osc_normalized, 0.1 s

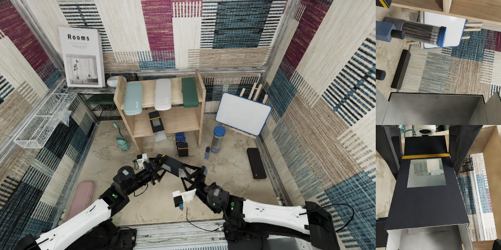R 194 -30 245, 76 65 -8, 17 -8 98, 92. L 249 55 235, 59 -79 -15, 21 -3 98, 61. Camera -83 -31 900, 64 -4 -77, -6 -100 0

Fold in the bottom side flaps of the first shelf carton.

[0.002, -0.002, 0.000, 0.002, 0.004, -0.005, -1.00, 0.000, 0.000, 0.000, 0.000, 0.000, 0.000, -0.25]
